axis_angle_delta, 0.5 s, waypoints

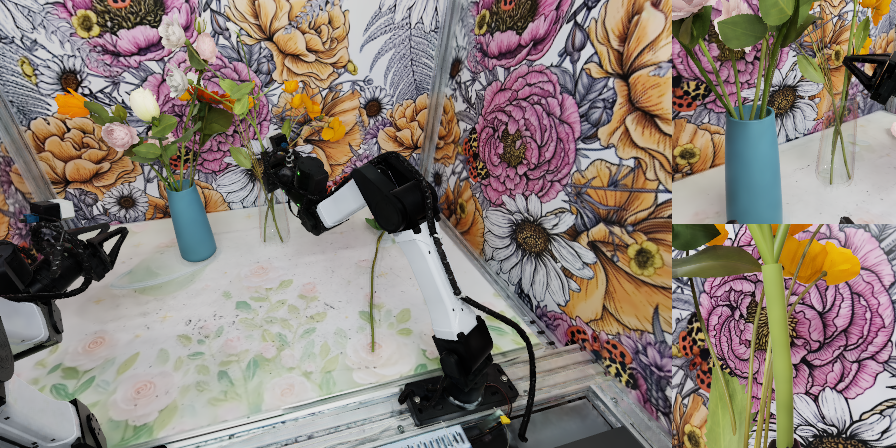R 558 -23 271, 85 44 30, 41 -90 15, 4. L 338 286 244, 82 -57 8, -57 -82 2, 45. Camera -284 7 633, 80 -20 -57, -25 -97 0

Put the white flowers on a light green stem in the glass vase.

right position: 0.2 0.2 -3.3; rotation: -0.60 0.80 -0.02 3.1; gripper: 0.0
left position: 0.0 0.0 0.0; gripper: 4.5
